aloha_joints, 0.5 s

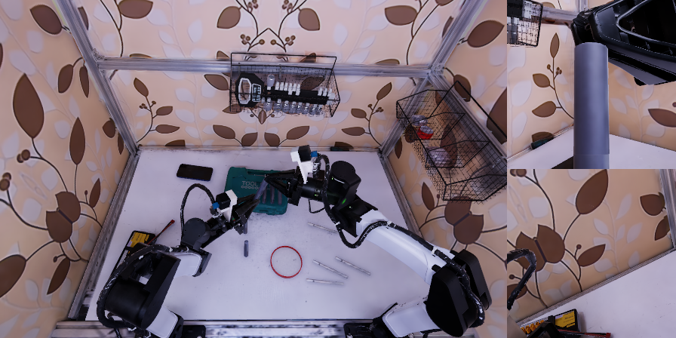R joints 31 87 63 24 -41 19, 332 22 331, 31 95 -1, 89 -29 -34, 3. L joints -23 90 25 83 31 -11, 310 67 255, 52 -82 26, -85 -53 1, 13. Camera -107 92 909, 63 -3 -77, -2 -100 3
[-0.405, 1.566, 0.430, 1.441, 0.544, -0.185, 0.14, 0.536, 1.516, 1.092, 0.410, -0.723, 0.333, 0.03]

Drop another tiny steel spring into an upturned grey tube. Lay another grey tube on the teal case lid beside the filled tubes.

[-0.408, 1.568, 0.430, 1.440, 0.537, -0.186, 0.00, 0.536, 1.516, 1.092, 0.411, -0.723, 0.333, 0.20]
